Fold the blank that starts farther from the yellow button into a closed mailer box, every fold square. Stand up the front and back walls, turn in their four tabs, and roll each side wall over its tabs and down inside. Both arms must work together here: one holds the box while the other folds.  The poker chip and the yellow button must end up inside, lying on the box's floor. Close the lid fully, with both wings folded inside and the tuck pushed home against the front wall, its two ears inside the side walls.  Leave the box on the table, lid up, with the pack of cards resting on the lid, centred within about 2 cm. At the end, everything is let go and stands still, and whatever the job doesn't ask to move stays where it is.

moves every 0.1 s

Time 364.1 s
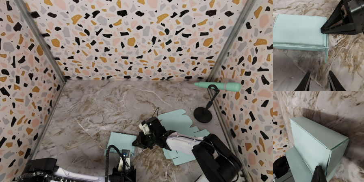C549 R497707329423564503563577496000 L491700303511570571599495489029

R505509496497501496500 L507492502504499502500
R506509496497501496500 L506492502504499502500
R506509496497501496500 L506492502504500502500
R505509496497501496500 L507492503504500502500
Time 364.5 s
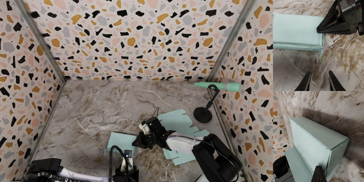C549 R497707329423564503563577496000 L494700302511570571599495490029

R505509496497501496500 L507492502504500502500
R505509496497501496500 L505492503504500502500
R505509496497501496500 L502493503504500502500
R505509496497501496500 L499493503504500502500
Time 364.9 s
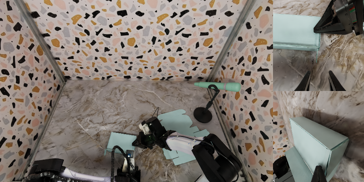C549 R497707329423564503563577496000 L496699302511570571599495490029

R505509496497501496500 L499493503504500502500
R505509496497501496500 L499493503504500502500
R505509496497501496500 L499493503504500502500
R505509496497501496500 L499494503504500502500
R505509496497501496500 L500495502503499502500
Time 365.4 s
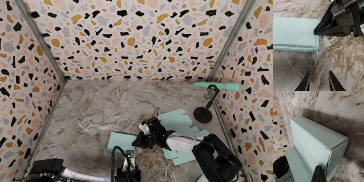C549 R497707329423564503563577496000 L496698303510568573599496489029

R505509496497501496500 L499498502
R506509496497501496500
R506509496497501496500
R505509496497501496500
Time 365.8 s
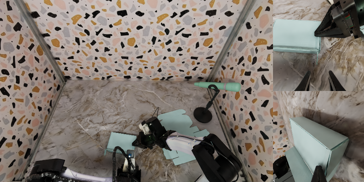C549 R497707329423564503563577496000 L496698303509567574599498490029

R505509496497501496500
R505509496497501496500
R505509496497501496500 L504503503500501498500
R505509496497501496500 L507506507500502497500
R506509496497501496500 L507512512500501497500
R505509496497501496500 L505516516
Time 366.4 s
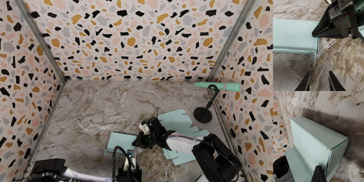C549 R497707329423564503563577496000 L497699304511567574599495489029

R505509496497501496500 L503514514
R505509496497501496500 L503513513
R505509496497501496500 L503512511
R505509496497501496500 L501512511
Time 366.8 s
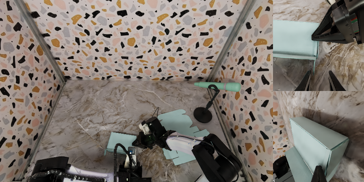C549 R497707329423564503563577496000 L498702308511566574599495490029

R505509496497501496500 L501512510
R505509496497501496500 L501510507
R505509496497501496500 L500510505499500500500
R505509496497501496500 L497511505498500501500
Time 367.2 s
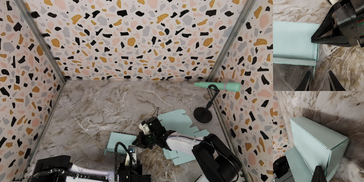C549 R497707329423564503563577496000 L498703310511566575599495490029

R505509496497501496500 L494512505498499502500
R505509496497501496500 L494510505
R506509496497501496500 L496508503
R505509496497501496500 L498507502
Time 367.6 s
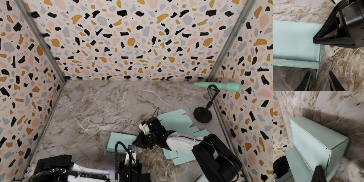C549 R497707329423564503563577496000 L497704311509566575600496491029

R505509496497501496500 L498507501
R505509496497501496500 L498507501
R505509496497501496500 L498507501
R505509496497501496500 L498506501
R506509496497501496500 L500505500
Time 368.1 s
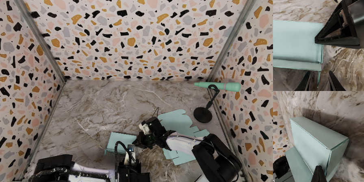C549 R497707329423564503563577496000 L497705312509566574600497491029

R505509496497501496500 L501503499
R505509496497501496500 L501502499
R505509496497501496500
R506509496497501496500
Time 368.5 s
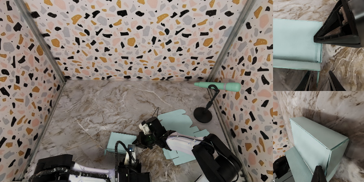C549 R497707329423564503563577496000 L497706312509567574600496491029

R506509496497501496500 L500500500500500500470
R505509496497501496500 L500500500500500500470
R505509496497501496500 L500500500500500500488
R505509496497501496500
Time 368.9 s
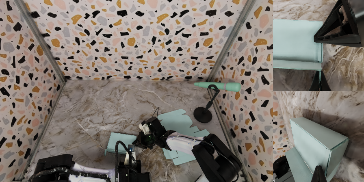C549 R497707329423564503563577496000 L497706312509567573599497490000

R505509496497501496500
R505509496497501496500
R506509496497501496500
R505509496497501496500
R505509496497501496500
R505509496497501496500
R505509496497501496500
R506509496497501496500
R505509496497501496500
R505509496497501496500
R505509496497501496500
R505509496497501496500
R505509496497501496500 L500499500500500500530
R505509496497501496500 L500499500500500500530
R505509496497501496500 L500500500500500501520
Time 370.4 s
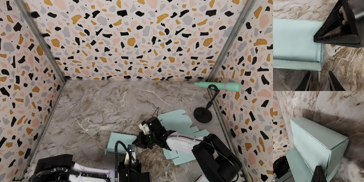C549 R497707329423564503563577496000 L497706312509567573600496491029

R505509496497501496500
R505509496497501496500
R505509496497501496500
R505509496497501496500
R506509496497501496500
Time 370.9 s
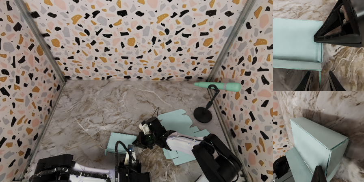C549 R497707329423564503563577496000 L497706312509567573600496491029

R505509496497501496500
R505509496497501496500
R505509496497501496500 L501498500
R505509496497501496500 L501498500
